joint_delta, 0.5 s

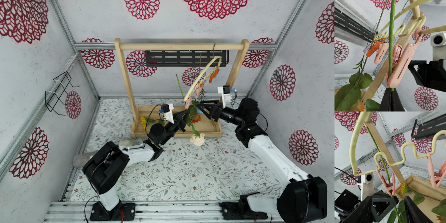R joints 11 76 59 15 -49 28, 353 -100 367, 48 87 -1, 77 -43 -48, 50. L joints -42 100 50 66 4 -33, 361 -42 307, 66 -70 28, -72 -48 50, 3. Camera -122 59 891, 64 -1 -77, -1 -100 0

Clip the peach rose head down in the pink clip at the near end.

R500499500498500499501 L501498499494502503534
